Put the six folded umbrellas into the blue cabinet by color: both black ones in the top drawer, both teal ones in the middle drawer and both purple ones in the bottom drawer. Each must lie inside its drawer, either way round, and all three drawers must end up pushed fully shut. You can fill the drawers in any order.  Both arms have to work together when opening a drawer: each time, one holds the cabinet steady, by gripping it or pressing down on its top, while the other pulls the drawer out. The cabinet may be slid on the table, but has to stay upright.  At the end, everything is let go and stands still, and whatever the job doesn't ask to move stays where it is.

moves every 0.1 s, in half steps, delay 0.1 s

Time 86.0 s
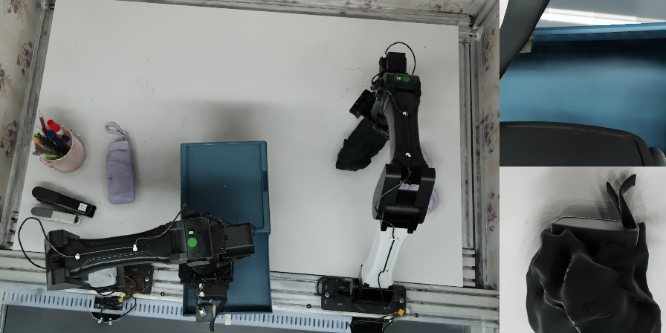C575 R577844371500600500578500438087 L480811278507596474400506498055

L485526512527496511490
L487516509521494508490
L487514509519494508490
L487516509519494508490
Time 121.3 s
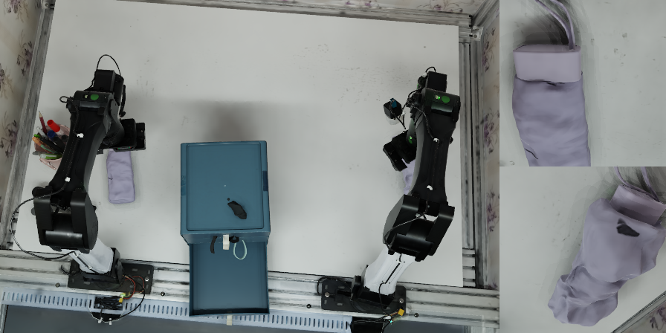C575 R595828347510598484589498546087 L423836355503600495600498509087

R529550511504552504500 L476530504
R523544506502546504500 L483526506496500504500
R518538498500540502500 L484522506
R516532494500536502500 L486518503
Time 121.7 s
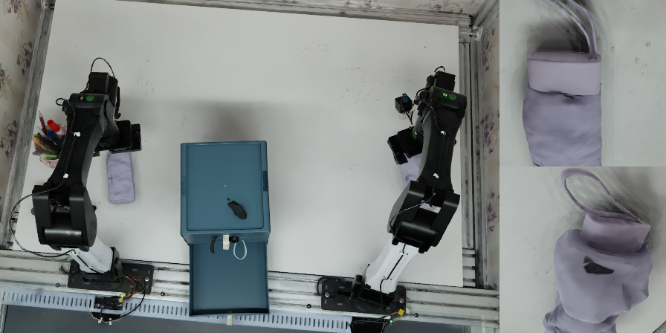C575 R599837352505599486595500531087 L420840356503600494599498512087

R513528491500534502500 L488516501
R513522489498532502500 L488514499
R513518489498532502500 L490512499
R513518487496530502500 L490512499496500504500
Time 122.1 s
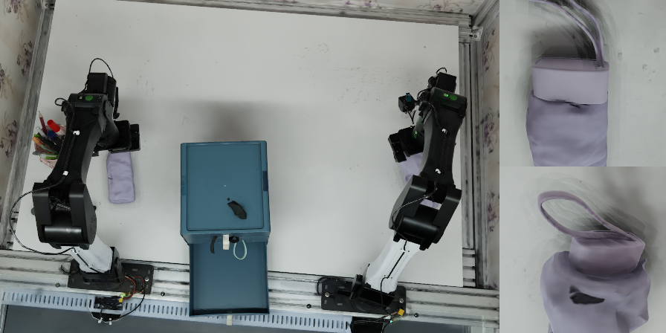C575 R600841353504599487596500527087 L420841356503600494599498512087

R513516485496530502500 L490512499
R513516485496530502500 L490514497
R510512481496528502500 L490512497
R508506479496524500500 L492510497
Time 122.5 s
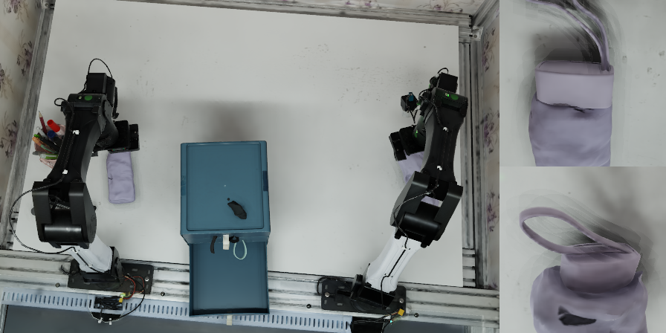C575 R601843354503599487597500523087 L419842356502600494599498512087

R508502477496522500500 L494508499
R508500477496522500500 L494508499
R508498477496522500500 L494508497
R506498477496522500500 L496506496
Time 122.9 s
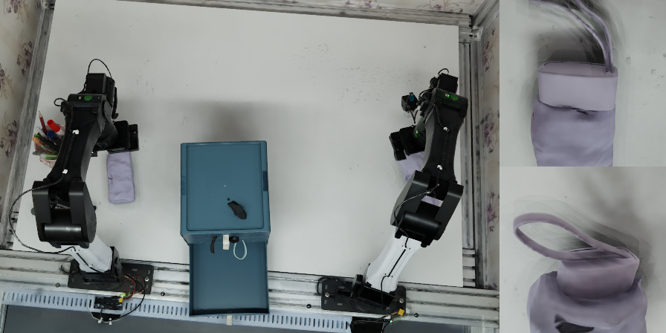C575 R601844354502599487598500522087 L418843356502600493599499512087

R506496481496520500500 L496502498
R503492486498514500500
R499492490498508500500
R497492492
